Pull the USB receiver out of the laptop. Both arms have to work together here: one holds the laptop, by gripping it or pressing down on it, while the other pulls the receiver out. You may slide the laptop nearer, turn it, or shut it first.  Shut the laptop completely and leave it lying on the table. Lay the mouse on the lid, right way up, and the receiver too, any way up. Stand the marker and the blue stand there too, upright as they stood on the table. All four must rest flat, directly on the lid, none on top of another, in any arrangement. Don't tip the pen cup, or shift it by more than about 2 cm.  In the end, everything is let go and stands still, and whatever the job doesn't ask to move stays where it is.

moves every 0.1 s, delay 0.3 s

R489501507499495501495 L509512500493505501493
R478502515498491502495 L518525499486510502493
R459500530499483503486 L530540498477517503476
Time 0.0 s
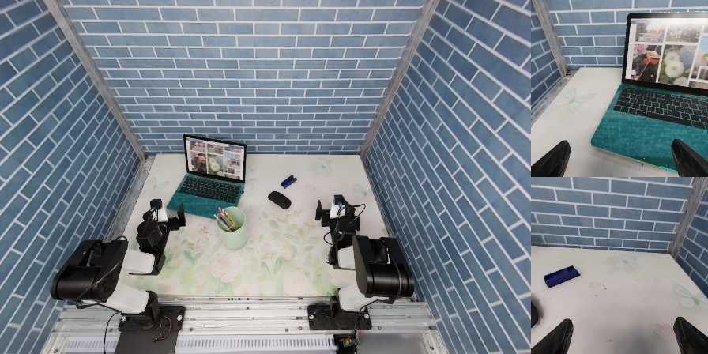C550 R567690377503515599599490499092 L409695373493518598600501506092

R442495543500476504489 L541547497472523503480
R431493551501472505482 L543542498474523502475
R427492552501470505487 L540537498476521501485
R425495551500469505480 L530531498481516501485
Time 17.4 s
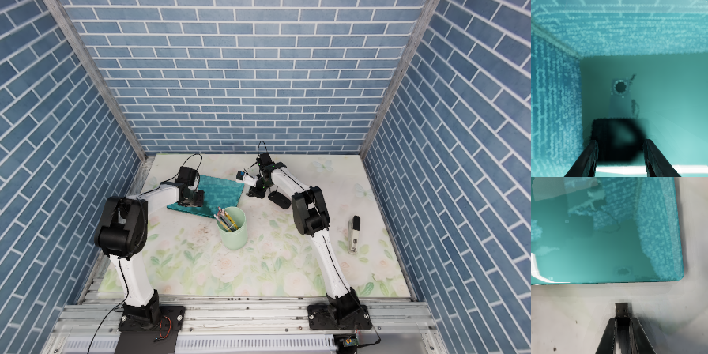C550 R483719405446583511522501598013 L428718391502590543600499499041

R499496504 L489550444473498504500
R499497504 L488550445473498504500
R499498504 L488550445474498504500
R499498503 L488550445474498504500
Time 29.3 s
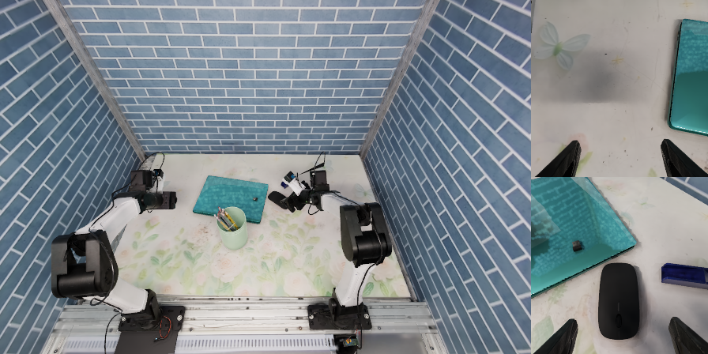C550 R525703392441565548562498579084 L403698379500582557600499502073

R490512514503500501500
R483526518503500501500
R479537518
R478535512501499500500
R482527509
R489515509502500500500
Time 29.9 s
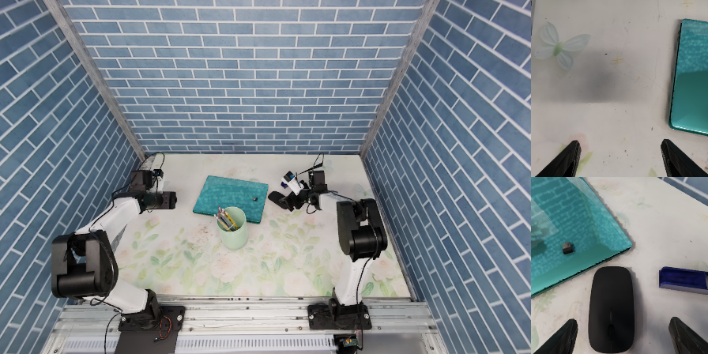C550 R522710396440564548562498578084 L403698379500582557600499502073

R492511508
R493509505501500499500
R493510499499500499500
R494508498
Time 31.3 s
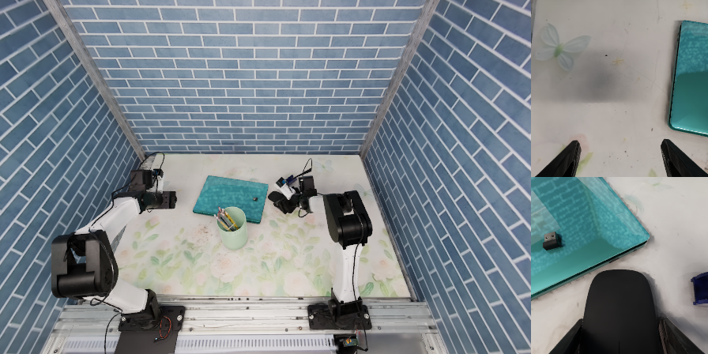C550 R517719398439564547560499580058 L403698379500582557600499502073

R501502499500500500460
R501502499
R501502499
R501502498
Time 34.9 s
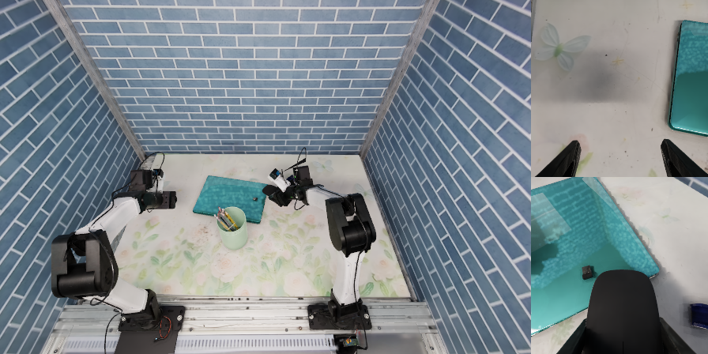C550 R504702397435564540553501585058 L403698379500582557600499502073

R417483510504488501490
R417481510505488502490
R424481510506489502490
R432482509506490503490
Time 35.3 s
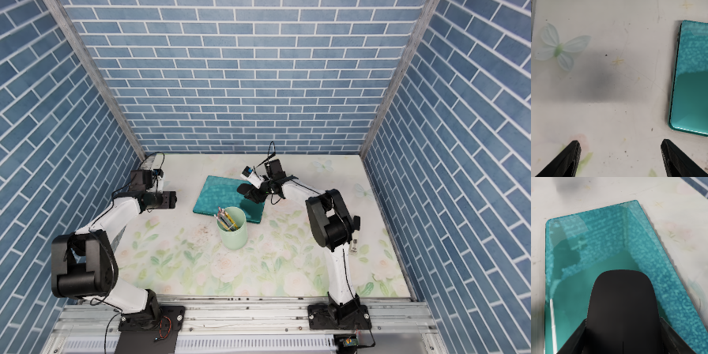C550 R476702396429565527538502593058 L403698379500582557600499502073

R446483512508493504490
R456483515510495505490
R469497515509498505490
R477508515509500505490
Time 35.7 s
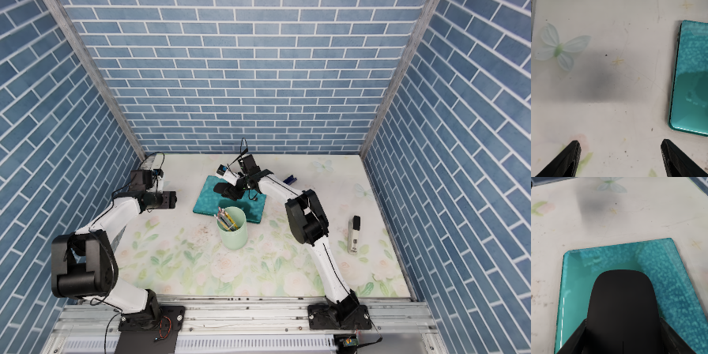C550 R453701398426564519526501597058 L403698379500582557600499502073

R483511512508500505490
R485507512509500505490
R487499511508500505490
R488494510508500504490
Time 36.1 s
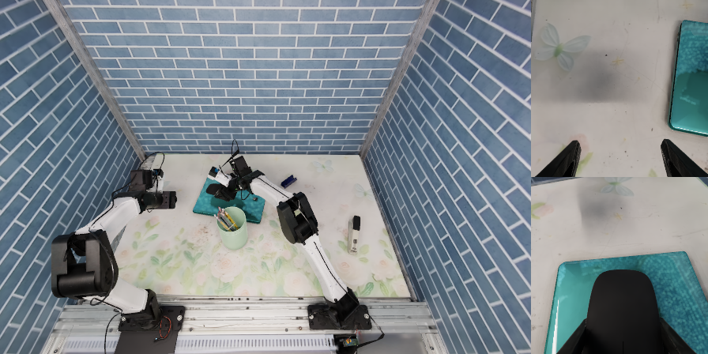C550 R448708399425564518524501597058 L403698379500582557600499502073

R490494508507501503490
R492497506505501501490
R494499505504501500490
R494501504504501500490
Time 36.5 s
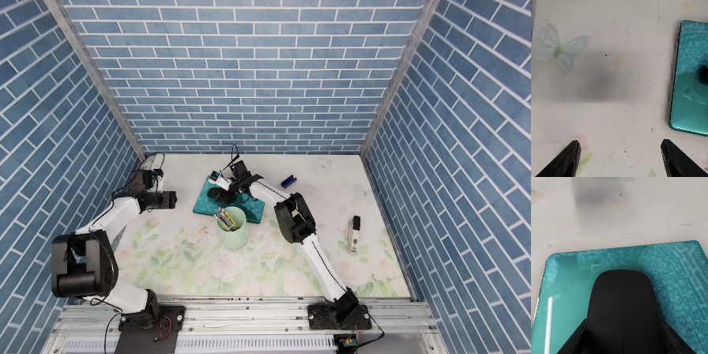C550 R448713399426565517524502597058 L403698379500582557600499502073

R493499505504501500490
R493499505504501501490
R493499505504501501490
R493499505504501501490
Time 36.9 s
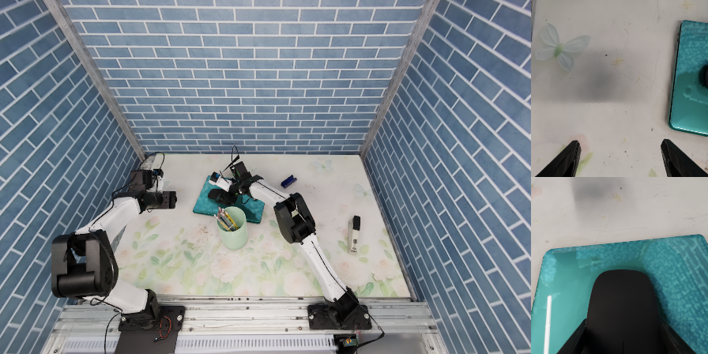C550 R449715399426566517524502597058 L403698379500582557600499502073

R493499505504501501490
R493499505504501501490
R494499505504501501529
R495499504503501500529
R497498503502501500526
R499498503
R500498503
R500498502
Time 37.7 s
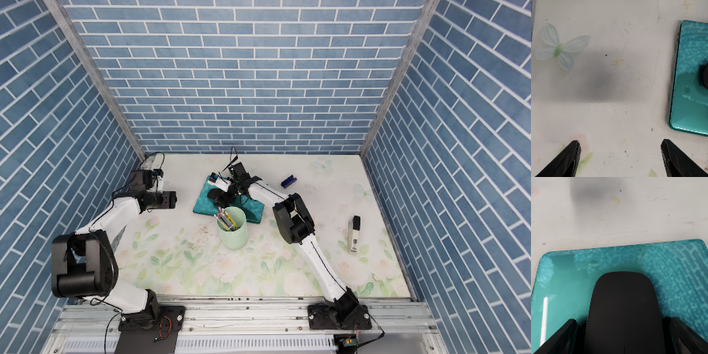C550 R447715399426565519525500597085 L403698379500582557600499502073

R500498502
R500498501
R500498501
hold
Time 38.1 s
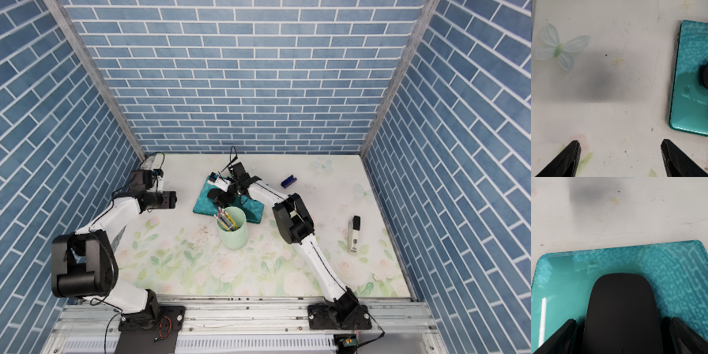C550 R447715400426565519525499597085 L403698379500582557600499502073

R500498500
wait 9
R502485498
R504472497500499500500
R510458497499501500500
R515444499499504499500
R522436509501515501500
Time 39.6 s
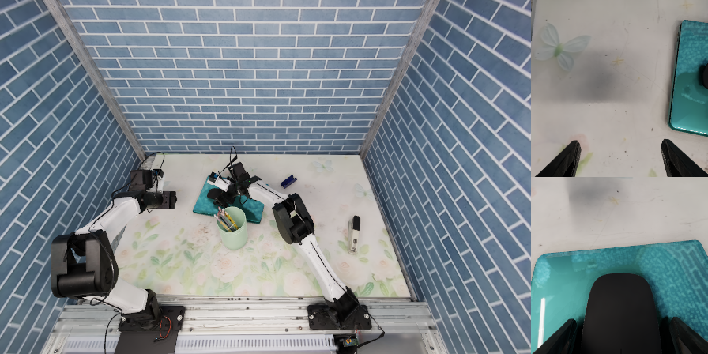C550 R447715399427566519525500597085 L403698379500582557600499502073

R527431519503524503500
R542447520499536500496
R556468519495544497500
R566485517491548495494
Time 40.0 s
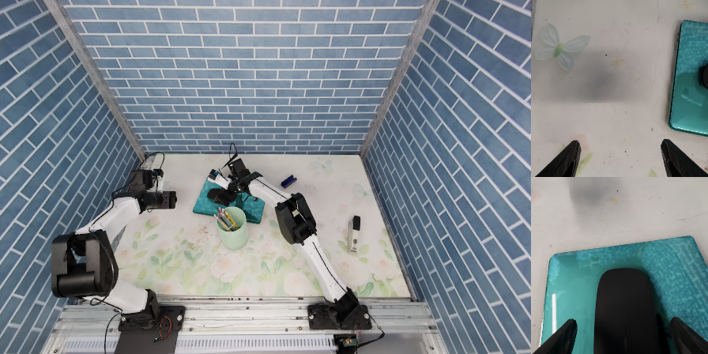C550 R451705399431569523533502594085 L403698379500582557600499502073

R569491516490550494500
R570487518492550494495
R572481518493550495500
R576481518496550496500
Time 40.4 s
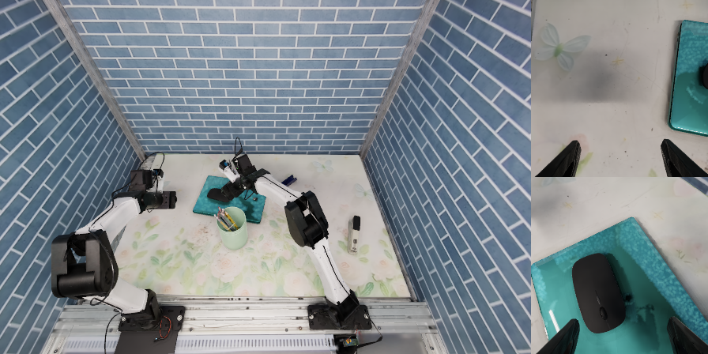C550 R466702402450576542568505573079 L403698379500582557600499502073

R578483518499551496500
R572481519507551499494
R564480518514551500494
R563484513516550499494
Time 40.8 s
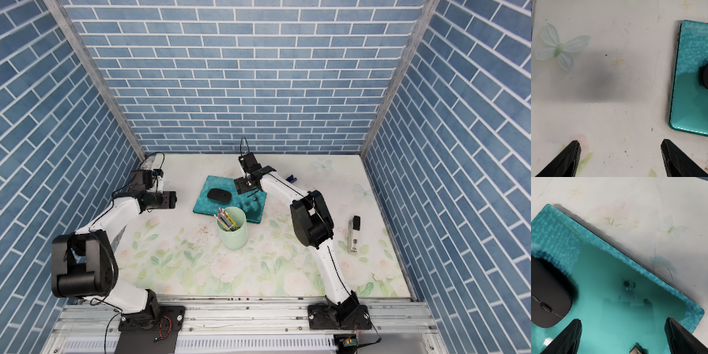C550 R485702408478582552594503535076 L403698379500582557600499502073

R563485512517550497500
R564484511517548497495
R564487510517547496500
R558493508513540496500
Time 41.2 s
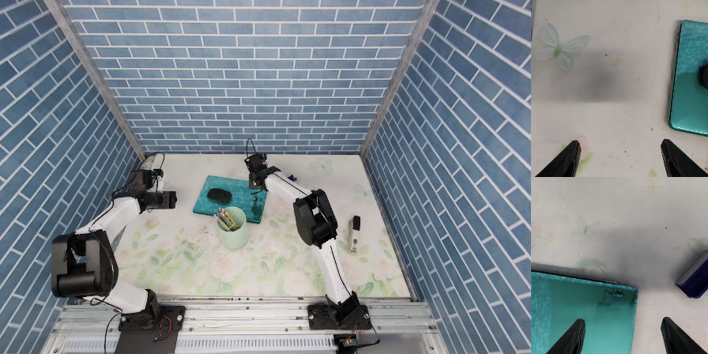C550 R502703412508578562599498489068 L403698379500582557600499502073

R553499508511535496500
R542502504507526496500
R533502501505520496500
R522499501504513497500
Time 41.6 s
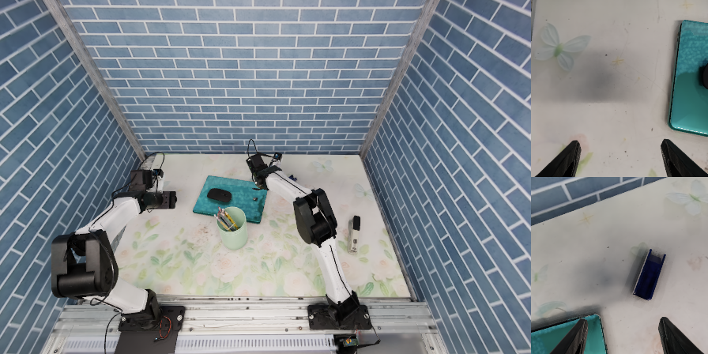C550 R516701415533570563588501453065 L403698379500582557600499502073

R515497502503508498500
R513496501503505498500
R512496501502504497500
R512497501502504497500
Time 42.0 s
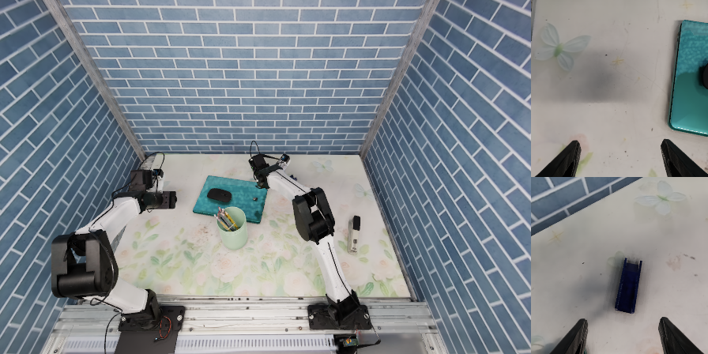C550 R521703416542568560581502442065 L403698379500582557600499502073

R512497501502504497500
R512497501502504497500
R510497501501503498500
R507498500
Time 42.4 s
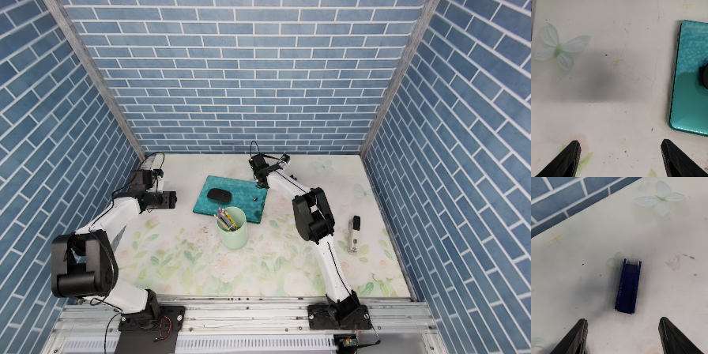C550 R521702416542567561581502441065 L403698379500582557600499502073

R504499499
R501500499
hold
hold
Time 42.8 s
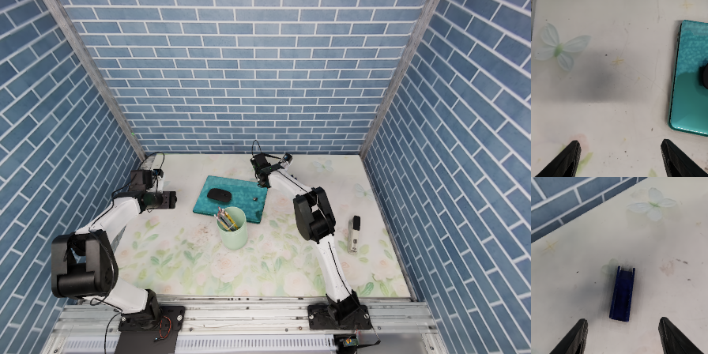C550 R524702416545566560579502439065 L403698379500582557600499502073

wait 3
R501509506500499500500
R504517514501498501500
R510529522
R515540528
R514541524
R509535520500498501500
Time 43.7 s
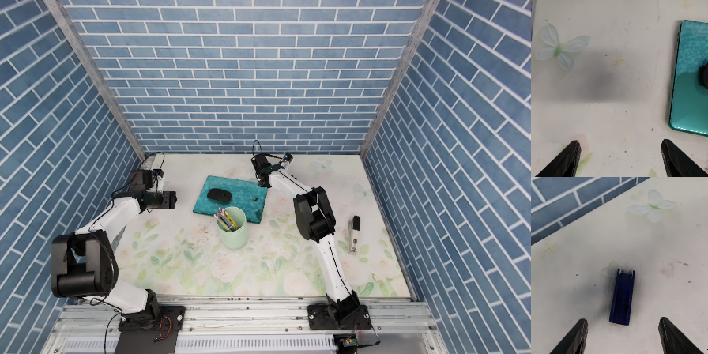C550 R526703419546565561579503438065 L403698379500582557600499502073

R501521514501497501500
R498513511501497502500
R495509508501497502500
R496508505
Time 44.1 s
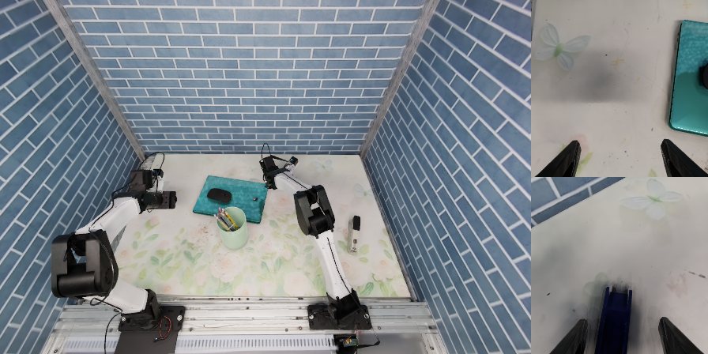C550 R533715424548565558577500436065 L403698379500582557600499502073

R495508504499497501500
R495508503499497501500
R495508503499497501500
R495508503499497501500
